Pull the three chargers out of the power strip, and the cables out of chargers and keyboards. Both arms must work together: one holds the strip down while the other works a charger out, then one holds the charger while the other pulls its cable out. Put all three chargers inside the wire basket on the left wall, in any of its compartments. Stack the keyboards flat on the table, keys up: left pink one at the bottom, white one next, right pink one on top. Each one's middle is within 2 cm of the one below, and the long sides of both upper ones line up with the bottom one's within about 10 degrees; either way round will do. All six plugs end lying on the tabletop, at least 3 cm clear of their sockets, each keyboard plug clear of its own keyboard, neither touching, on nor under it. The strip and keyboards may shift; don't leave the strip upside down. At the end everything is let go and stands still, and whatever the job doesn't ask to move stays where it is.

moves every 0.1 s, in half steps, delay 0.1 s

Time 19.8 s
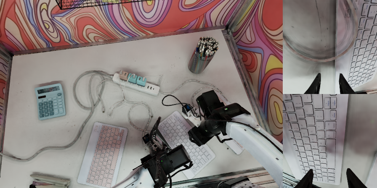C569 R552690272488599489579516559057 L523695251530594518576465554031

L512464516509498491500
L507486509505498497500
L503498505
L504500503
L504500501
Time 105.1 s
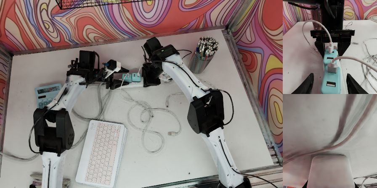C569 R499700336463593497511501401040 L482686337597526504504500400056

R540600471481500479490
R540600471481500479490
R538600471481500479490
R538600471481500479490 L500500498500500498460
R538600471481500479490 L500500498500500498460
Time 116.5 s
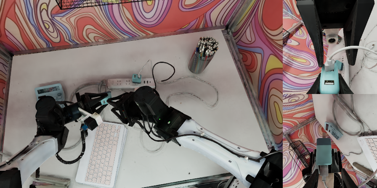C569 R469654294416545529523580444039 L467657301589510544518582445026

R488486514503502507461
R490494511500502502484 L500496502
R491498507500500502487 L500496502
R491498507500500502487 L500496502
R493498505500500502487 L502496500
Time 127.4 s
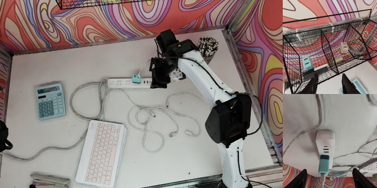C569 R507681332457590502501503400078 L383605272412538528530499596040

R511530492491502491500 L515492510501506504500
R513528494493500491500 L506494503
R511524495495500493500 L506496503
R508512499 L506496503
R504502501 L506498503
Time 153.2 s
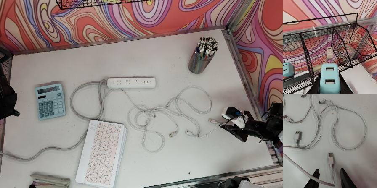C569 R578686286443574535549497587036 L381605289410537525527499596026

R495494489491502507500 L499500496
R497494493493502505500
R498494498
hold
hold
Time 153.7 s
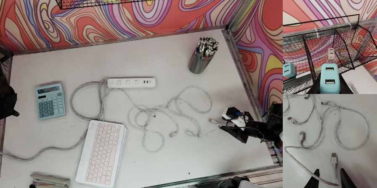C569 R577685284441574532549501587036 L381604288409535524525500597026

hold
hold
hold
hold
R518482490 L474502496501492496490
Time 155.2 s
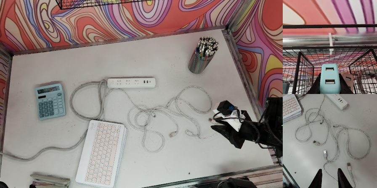C569 R556658278447579531559509580027 L351614286412547497494496600026

R331516551476582499500 L477578493492496487490
R326514562482586497500 L489564494492498489490
R324508574490588499500 L489564494490496488490
R336500588500586502500 L489568492484496486516
R343502585503580507500 L489568492482496485516
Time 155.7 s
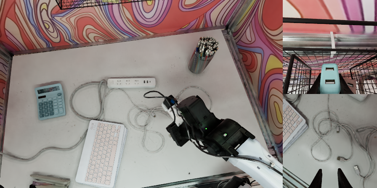C569 R519666278463590523581519556027 L349616286412548498493492599026

R347510579503572507500 L507546493481500489514
R347520569499564506500 L525526481475502494500
R346528563497560506500 L551496483474508500500
R351536556495556503500 L575464484475514507500
R358542549494552499500 L604442482480524513500
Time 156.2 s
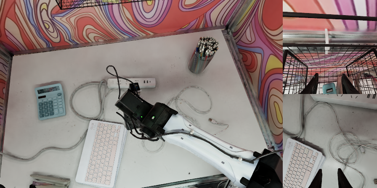C569 R486672289474593527595520522027 L351617289412547501497492600040

R365548541492550497500 L624424483487534518500
R389556529497536495500 L630432482493540519500
R415566516499526494500 L628446496499544518500
R447564505501516492500 L602470508500538514500
R459554506505510493500 L580484517500532512500
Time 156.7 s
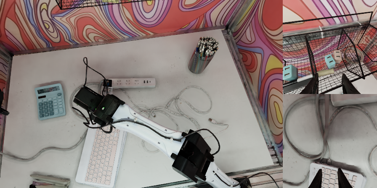C569 R458682296479594526597522499027 L376606286411539521523499597040

R477532507507506493500 L544492516501518508500
R489514508509504495500 L520494513501510504500
R497506510511502495500 L509492509
R499504510510502497500 L507494505
R497504510510502497500 L508494503
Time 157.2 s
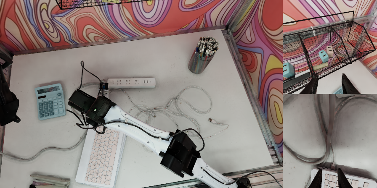C569 R455687295482595525598520496027 L383605288412536530532501595040

R497504510510500497500 L508496503
R495504507510500499500 L506496503
R493504505506500499500 L504496501
R495504503 L502496500
R497500504
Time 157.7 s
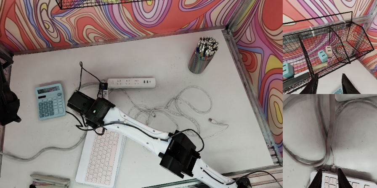C569 R455687296483594529598519496027 L384605289412536531533501594040

hold
hold
hold
hold
hold
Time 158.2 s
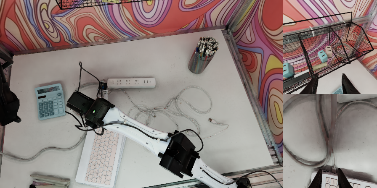C569 R454687296483594529598519497027 L384605289412536531533500594040

hold
hold
R503518494488500500495 L507510495498506498540
R505536491476500501495 L512520488497512495540
R504548484471500502500 L519536478493522493533
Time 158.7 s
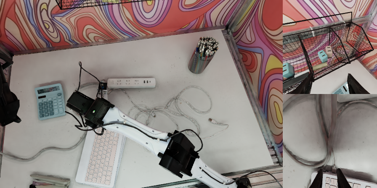C569 R454688296483594528598519497024 L384605288412536531534501594069

R506554483469500502500 L523544477492530489513
R506548483478500501500 L529552480490536486507
R503546482486500502500 L533556484490540486500
R501546482490500503500 L534562487490542486500
R500546486493500503500 L536564489488544484500
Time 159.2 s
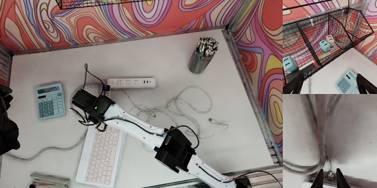C569 R456698295484597517598517494023 L388613280420542543549504587091

R493518493497500508500 L536560489490544484500
R493518493495500507500 L536560489490544484500
R493518493495500505500 L534564485488544484500
R493518493495500505500 L534564485488544484500
R495518491493500503478 L536564485488544484500
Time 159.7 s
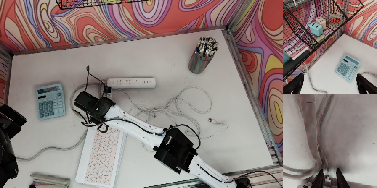C569 R456699295483597517598518494023 L394623273437551558569505572091

R497518492493500503478 L538564485488546484500
R501508496496496501493 L540562486488544484500
R504498503498492502500 L540558488490544484500
R510492516502488502500 L538554489490540486500
R517488525506482503500 L536552489490538486500
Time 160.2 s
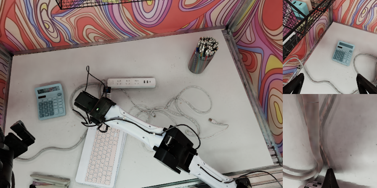C569 R455700295482597517598519495000 L399634267455560566584503554091

R529488538510478503500 L531544492492534489500
R543488553514476502500 L529540494492530489500
R555488566518476501500 L522532499493522491500
R562488575520476499500 L518524503495514491500
R548498557518480499500 L512520504495510493500
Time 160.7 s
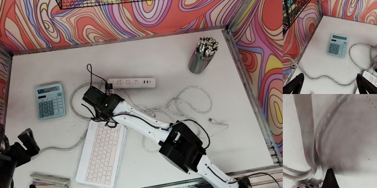C569 R459700299475596516597524507000 L402639264467563570591501541091

R500500500500500500500 L500500500500500500500
R500500500500500500500 L500500500
R498500500498506498500
R504500503
R504500501 L502504502
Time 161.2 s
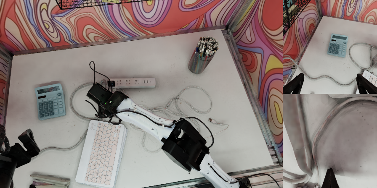C569 R460700301474595517596525509000 L402638264467563571591502541091

R504500501 L503504505
R504500501 L503506505
R505484493497506493522 L503506505
R506466487495510491522 L502504502
R495462475495514489516 L502504502
R487470464494514487500
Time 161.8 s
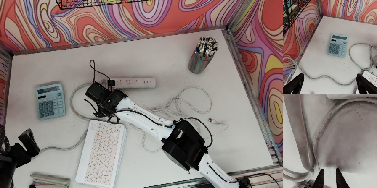C569 R460697301476596516597524505022 L403638264467563570591502541091

R480488459494514487500
R482506459494514485500
R498520469494512487500
R509524481497508490500
R514524490499506492500
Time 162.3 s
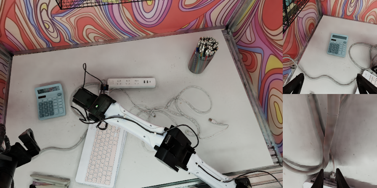C569 R454697295481597515598519498022 L403639264467563570591501541091

R508524497
R502510500
R502510500
R502510500
R502510500
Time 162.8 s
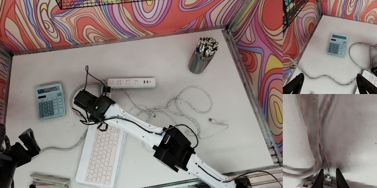C569 R456699294484598514598517496022 L403639264468564570591501541091

R502510500
R502510500
R502510500
R502510500
R502510500
R502510500
R500514498502500498489
R498516498502500498489
R498516498502500498483
R499514496502498500489
R499512496
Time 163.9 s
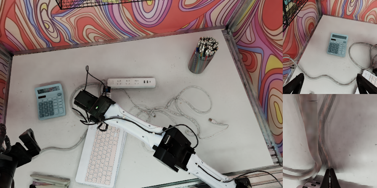C569 R456700294484598514598517495003 L403639264468564570591501541091

R499514494
R499514494
R499514494
R499514494
R499514494
R499514496
R499514494
R499514494
R499514496
R499514494
R499514494
R502504498
R504494503
R507494507502496498499
R510492514503494496499
R515492524505490497499
R520492531505486495499
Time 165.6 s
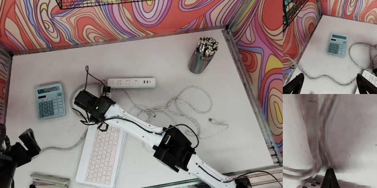C569 R456700295484598515598517497002 L403639264468564570591501541091

R528492542507482495499
R532492547507480495499
R534494547507480493499
R532494545507478493499
R529496538507480493499
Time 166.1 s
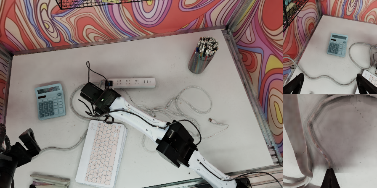C569 R460700302485598515599515505002 L403639264468563570591501541091

R525496534507480495499
R520498527507484495499
R517500521505488495499
R518502519505492495499
R518504517505496497499
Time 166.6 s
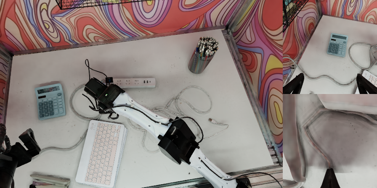C569 R463700305485598515598513515002 L403639264468563570591501541091

R518502519
R518502517
R518502517503500496522
R518500517503500496522
R520482513505500497515
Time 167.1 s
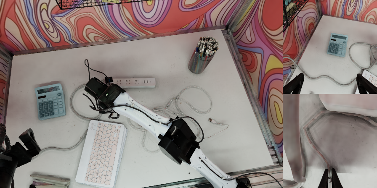C569 R463700305484598515598513516007 L403639264468563570591501541091

R527466508507500497500
R530442504508500501500
R532418503510500503500
R523404507511500508500
R511390510514498512500
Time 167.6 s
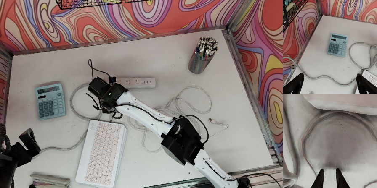C569 R467698305486598515598512515022 L403639264468563570591501541091

R505404511512498512500
R503426508511498508500
R503446507509498505500
R505454507507498505500
R503454507507498505500
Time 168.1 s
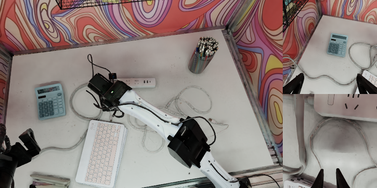C569 R467691306483597518598514515022 L403639264468563570591501541091

R503454507507498505500
R501454508507498505500
R501462506505498505500
R501480504
hold
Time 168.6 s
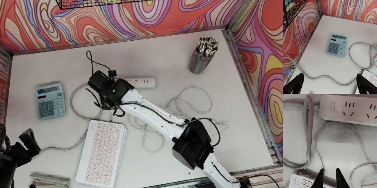C569 R467685306480596521597516517022 L403639264468563570591501541091

R500510498
R500510498
R500510498
R500510498
R500510498
R500508498
R500508500
R498508500
R498508500
R498506500
R498506500
R498506500
R498506500
R498506500
R498506500
R498504500
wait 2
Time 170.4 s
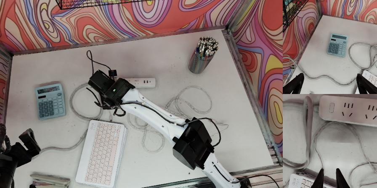C569 R468685306481596520597516517022 L403639264468563570591501541091

R498496502
hold
hold
hold
hold
R519482495502500498540
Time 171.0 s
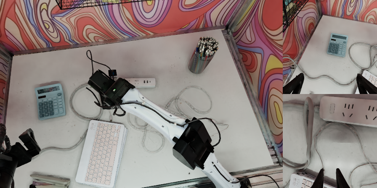C569 R468685307481596520597516517022 L403639264468563570591501541091

R536466491505500497540
R567438481507498495540
R588396480510498497531
R606374481518498503522
R618378478522498503507
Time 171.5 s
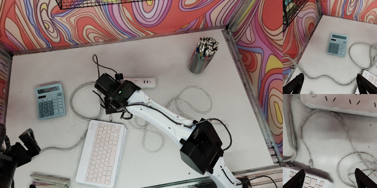C569 R478683302486597518598511517089 L403639264468563570591501541091

R632420466519496497500
R632454464519494495500
R633476462517494494500
R633480462517494496500
R630472464520494499500
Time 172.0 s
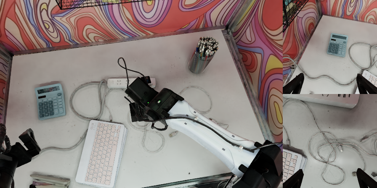C569 R502672294490597522598506519092 L403639264468563570591501541091

R628468466522494499500
R620472466521494497500
R609480469519494497500
R590488474515494496500
R576492476511494495500
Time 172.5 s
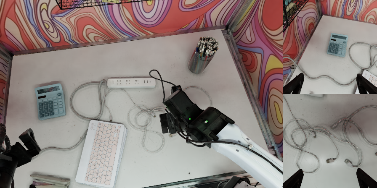C569 R530669284491595530598503520092 L403639264468563570591501541091

R544492486509494495500
R525496491507494497500
R513500494505496497500
R513502494
R509500493
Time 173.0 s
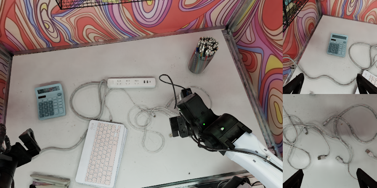C569 R536668283492594532597501523092 L403639264468563570591501541091

R511500495
R508498497
R504494501
R500496502
hold
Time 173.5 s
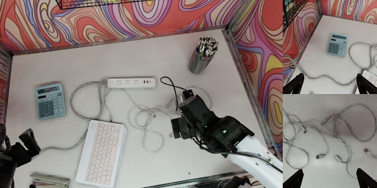C569 R538668282492594533597500523092 L403639264468563570591501541091

hold
hold
hold
hold
hold
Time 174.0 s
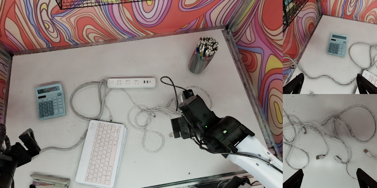C569 R537668282492594534597500523092 L403639264468563570591501541091

hold
hold
hold
hold
hold
